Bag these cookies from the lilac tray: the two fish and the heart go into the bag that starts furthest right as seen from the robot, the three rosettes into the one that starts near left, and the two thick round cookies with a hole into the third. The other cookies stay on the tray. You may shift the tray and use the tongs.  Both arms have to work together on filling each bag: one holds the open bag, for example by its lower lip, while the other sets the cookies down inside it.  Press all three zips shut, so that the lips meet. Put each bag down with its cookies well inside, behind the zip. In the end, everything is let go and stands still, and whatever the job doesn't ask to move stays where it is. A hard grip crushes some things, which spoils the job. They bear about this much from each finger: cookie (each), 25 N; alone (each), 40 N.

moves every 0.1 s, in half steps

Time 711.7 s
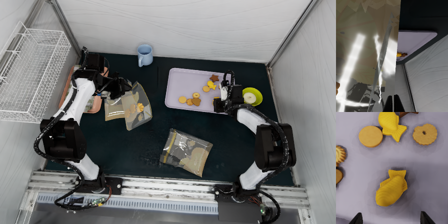C562 R572724385491579561599500514058 L466692381567569528480480596002

R502494502
R500494502
R500496502
R500496502
R500496502
R500496500
R500496500
R500496500
R500496500
hold
hold
R500496500
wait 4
L481516485495502511499
L460534468493504523499
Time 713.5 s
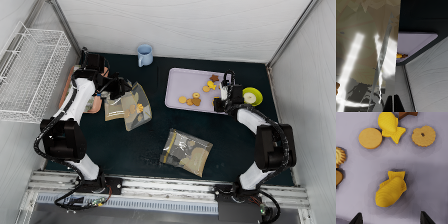C562 R572724385491578562599500514058 L465693380565571527480481596002

L453540463492504527499
L444546457491506533499
L439544453492506535499
L443536454494508534499
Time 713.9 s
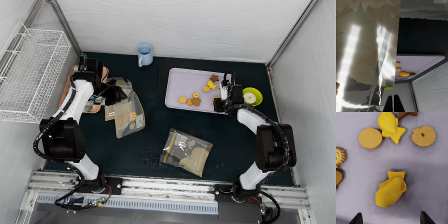C562 R572724385491578562599500514058 L457702374555581521484486598002

L439540451492506535499
L437544453492506537499
L440542456492506535499
L436544455492506535499
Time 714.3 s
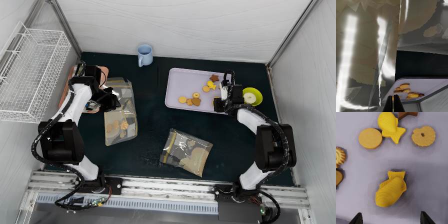C562 R572724385491578562599500514058 L449709368541590515488489599002

L434546456492506537499
L436544457490504535499
L434544456490504537499
L430546457490504537499
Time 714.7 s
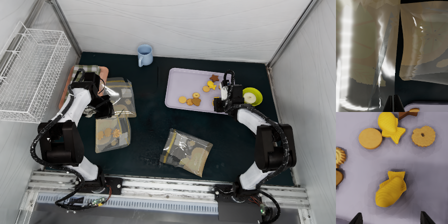C562 R572724385491578562599500514058 L440718360527596508491494599002

L431544460490504535499
L432540464492504535499
L439536472495504532499
L446530477495502530499
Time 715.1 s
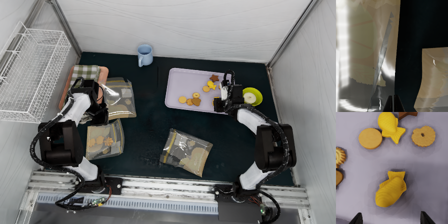C562 R572724385491578562599500514058 L432725354515599501492500600002

L453522483496502526499
L458516488499502522499
L467512492500502516499
L475514494499502512499
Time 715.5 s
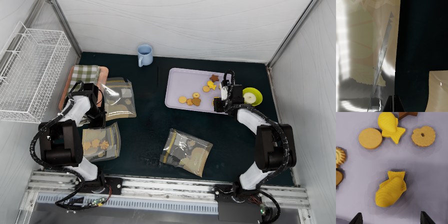C562 R572724385491578562599500514058 L427729351506600499491502600002

L484512498500504508499
L487514501501504506499
L490516500501502506499
L490520500499502506499
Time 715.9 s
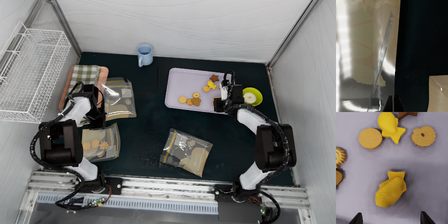C562 R572724385491578562599500514058 L426731352504600500492500600002

L490522498
L490516500
L490512498497502505514
L490508498497502505513
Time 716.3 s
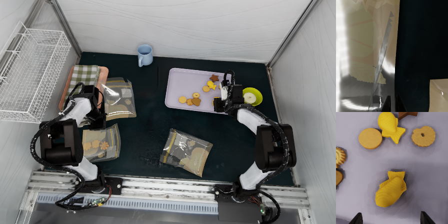C562 R572724385491578562599500514058 L426732352504600501492500600009

L491508496497502505509
L491508496
L491508496
L493508496
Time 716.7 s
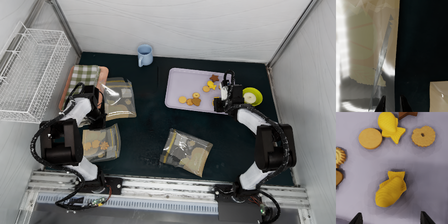C562 R572724385491578562599500514058 L426733352502600500492500600014

L495506497
L497502497
hold
hold
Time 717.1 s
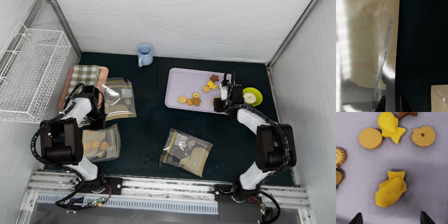C562 R572724385491578562599500514058 L425733352501600499493501600014

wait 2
L500476498
L500452500
L500414502510500500495
L498382508524500501495
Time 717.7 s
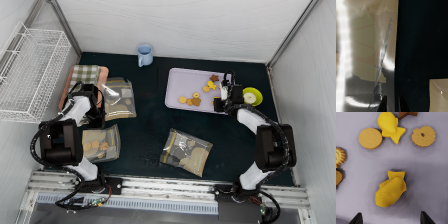C562 R572724385491578562599500514058 L425730351502600498493502600011

L514402476520500502500
L529438445506500501500
L534478430492498500500
L541500417484498498492
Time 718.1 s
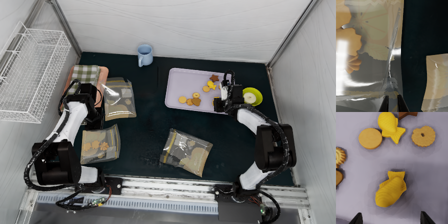C562 R572724385491578562599500514058 L428719345500600506494494600004

L542502415486496499492
L536496430492496500500
L526514448496496499500
L518536465496494499500
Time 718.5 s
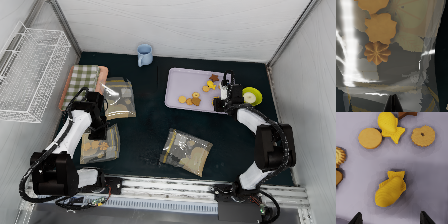C562 R572724385491578562599500514058 L433721334500600499495501600000

L511560480
L510568500
L507556516509496498500
L508542520511498498500
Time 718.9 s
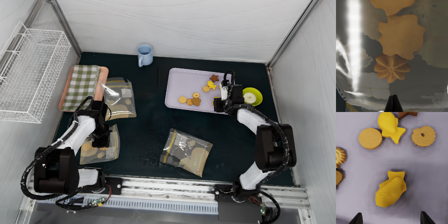C562 R572724385491578562599500514058 L433732330500600495493505600000

L507522522511498498500
L508510520509498498500
L507508516508498500500
L507508516508498500500
L507478516509498498500
L507446516509498498500
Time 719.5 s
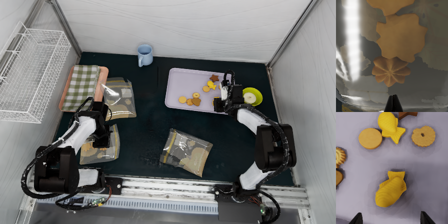C562 R572724385491578562599500514058 L433732331500600496493504600000

L508416518509498498534
L507392516507498497534
L506388501502498498521
L505392487
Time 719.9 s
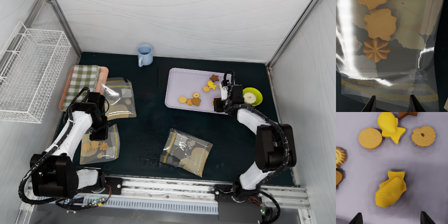C562 R572724385491578562599500514058 L433718336500600502493498600034

L505426479
L505458479
L505482479
L507486487
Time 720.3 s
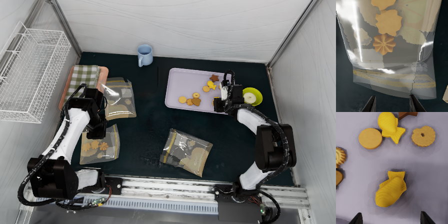C562 R572724385491578562599500514058 L433712334500600499493501600034

L508486494
L507486497
L506486501
L503488503
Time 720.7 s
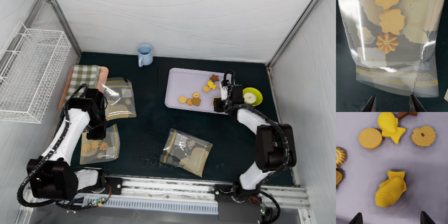C562 R572724385491578562599500514058 L434711333500600499492501600034

L503494503
hold
hold
hold
L502500500500540498500
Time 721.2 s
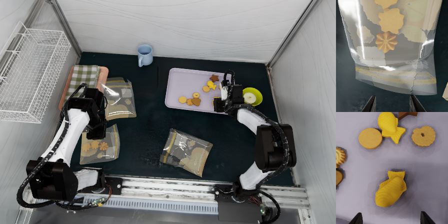C562 R572724385491578562599500514058 L434710333500600499493501600034

L502500502500580498500
L502500502500612498500
L502500502500628500500
L502500502500636500500
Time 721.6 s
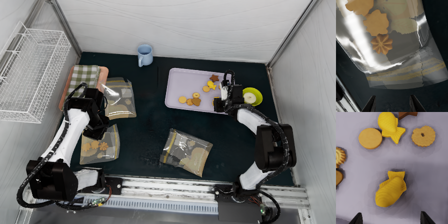C562 R572724385491578562599500514058 L434710333501600499532501595034

L500500502500640500500
L500500502500642500500
L499500504500644498500
L499500504502644498500
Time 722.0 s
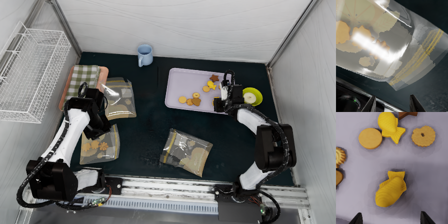C562 R572724385491578562599500514058 L434710332500600498583501555034

L499500506502644498500
L499500506502644498500
L499500506502644498500
L499500506502644498500
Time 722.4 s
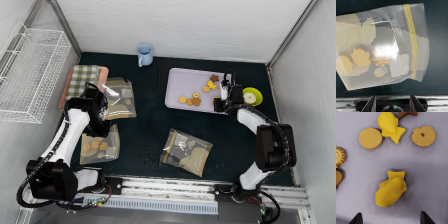C562 R572724385491578562599500514058 L434710332500600497598500482034

L499500506502644498500
L528500496506616499500
L555498486508590502500
L568500481510562500500
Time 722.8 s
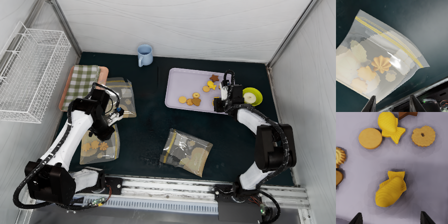C562 R572724385491578562599500514058 L439709331499600500573501431034

L569504475508546502500
L568510472505536503500
L565510476505530503500
L565510476508526502500
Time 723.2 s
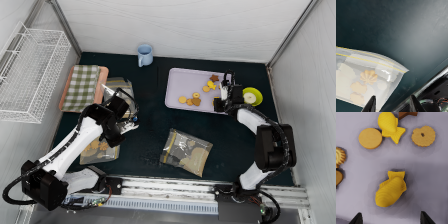C562 R572724385491578562599500514058 L452708326499600503553503415034

L569510477508524502500
L568508481510522502500
L571508483510522500500
L576508489512524501500
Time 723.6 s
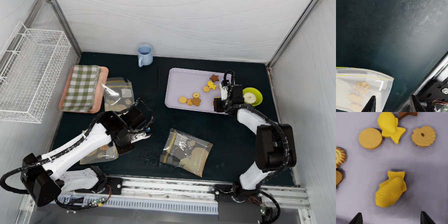C562 R572724385491578562599500514058 L462709320497600506537506407034

L577504493513522499500
L585500495513524497500
L588498493513524495500
L585498495513524495500
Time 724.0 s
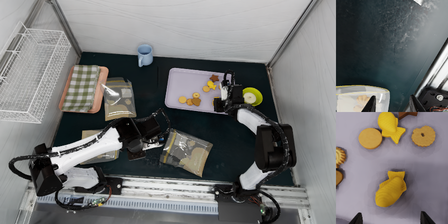C562 R572724385491578562599500514058 L474709315497600510520510402034

L588500491513526495500
L590500492513526497500
L586500491513526497500
L589502489513526497500
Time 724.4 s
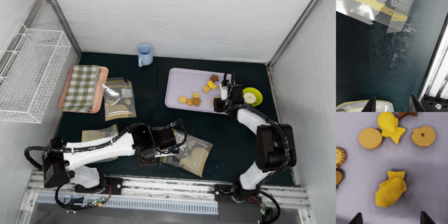C562 R572724385491578562599500514058 L485708312499599513505513401034

L591502488513528495500
L589502489512528494500
L589512489512532494500
L582520492511534496500
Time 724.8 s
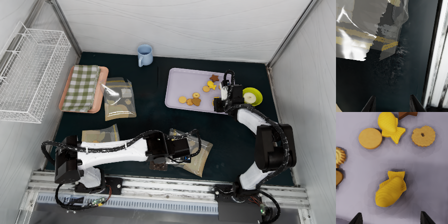C562 R572724385492578562599500514058 L498709308501598518488518402034

L574524492511534496500
L556532498511530496500
L542536503509524496500
L531538507509520496500
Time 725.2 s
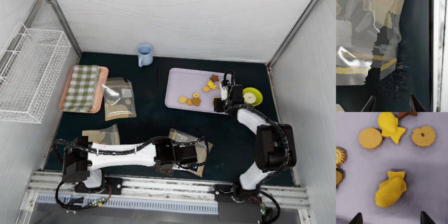C562 R572724385491578562599500514058 L505712306505598521475521405034

L523544507507518497500
L517544506506516499500
L519538506506514499500
L520536504506512499500
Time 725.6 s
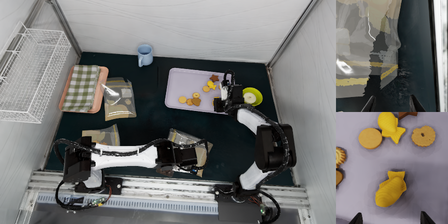C562 R572724385492578562599500514058 L506715306506597522469523408034

L518536504504512499500
L516538504504512499500
L513532505504510499500
L513526505504506499500
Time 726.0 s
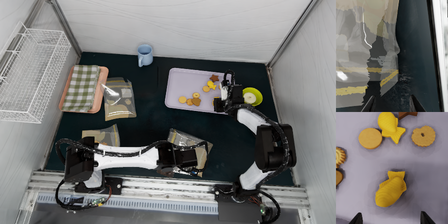C562 R572724385492578562599500514058 L507718306507597522466524409034

L511522505
L509520504
L507520504
L505520505
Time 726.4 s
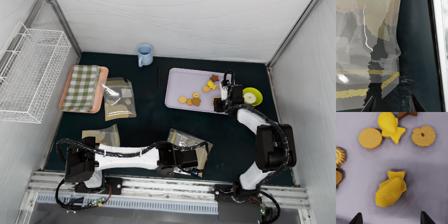C562 R572724385492578562599500514058 L508719306508597523465524409034

L505518503
L503510503
L503502503
hold
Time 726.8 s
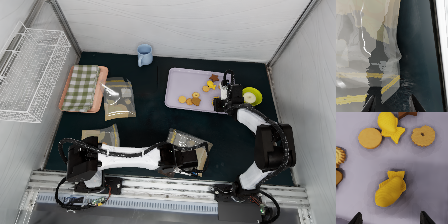C562 R572724385492578562599500514058 L509721306508597524464525410034

hold
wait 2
L502508500500502502500
L508516500500504502500
L508524502
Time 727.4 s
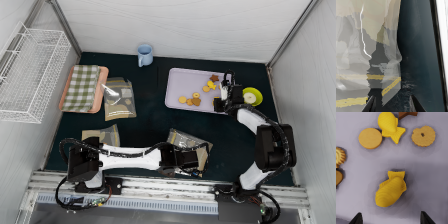C562 R572724385492578562599500514058 L509722306508597524463525410034

L507528504
L505526505
L507524506
L508524508
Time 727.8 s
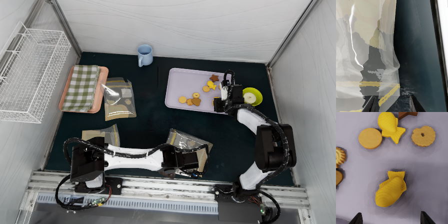C562 R572724385492578562599500514058 L510726306507597524462525411034

L508524508
L508526508
L506526510
R498526518 L506524512
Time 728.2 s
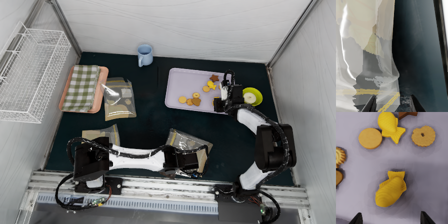C562 R572724385492578562599500514058 L510730307507597524461525411034

R494550534 L506520510
R494570546 L506518510
R494562546 L505514507
R495534550510500500500 L505514507
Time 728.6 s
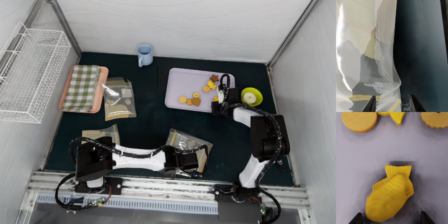C562 R572736387492581557599500514058 L511732308507597524461525411034

R495500550516500502500 L503508507485498505488
R495500540512500501500 L503504505471498510488
R495498530508500500495 L503498503460498515481
R494498525506500499495 L505490495451500518487
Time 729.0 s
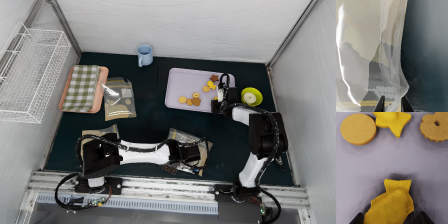C562 R571736390492579560599500514055 L511733311502599514462514408013

R495500521504500501495 L499490487462502514484
R497502522504500501495 L492494482473504510491
R497502522504500501495 L486496480482504506495
R496502520504500501495 L491496484489502504495
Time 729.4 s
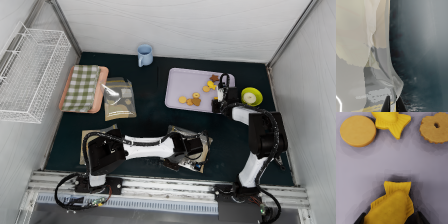C562 R571736390492579561599500514049 L512733311500600505461504408005

R496502518504500501495 L493496486489500504495
R496502518504500501495 L493496486489500504495
R497502514504500501495 L494496488491500504495
R498502508 L499496494
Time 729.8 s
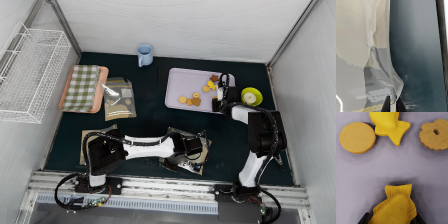C562 R571736392492578562599499513042 L511733309498600500461499408005

L502498498
L505498503
L505500505
L505500505
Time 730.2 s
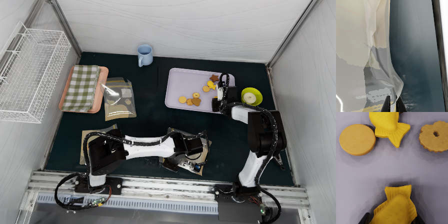C562 R571736393492577563599499513042 L511732308497600499461498408005

R500502498498500500495 L503496513
R500502498498500500495 L504494519
R500482498498500500495 L503484521
R500462498498500500495 L500476518
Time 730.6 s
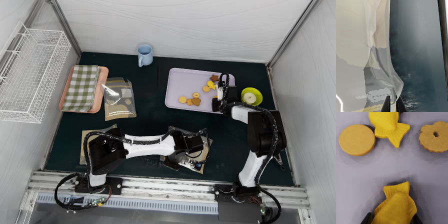C562 R571736393492578562599499513038 L512731310498600500461499408005

R502438484498500500495 L498454510
R503414470502500500495 L495436505
R502418474504500501507 L493446503
R502440484 L489464502
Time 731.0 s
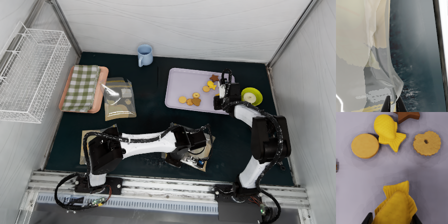C562 R571727391492578563599499513036 L513725311498600500461499408005

R501476486 L484480500
R501492486 L487484501
R500490490 L493484503
R499488494 L495484503
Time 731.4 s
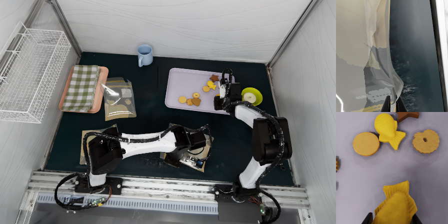C562 R572727390492579561599500513036 L512725311496600499461497408005

R499486496 L497484503
R500484498 L497488503
R500486498 L497494503
R500492498 L497502503
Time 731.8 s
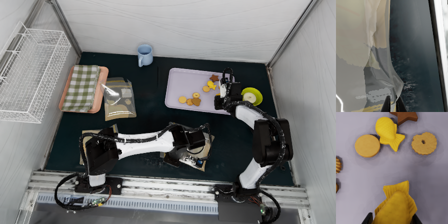C562 R572725389492578562599500513036 L512722311498600500461499408005

L498504502
R500506498 L498504502
R501506496 L498504500
R498506498 L498504500
R500506498 L498504500
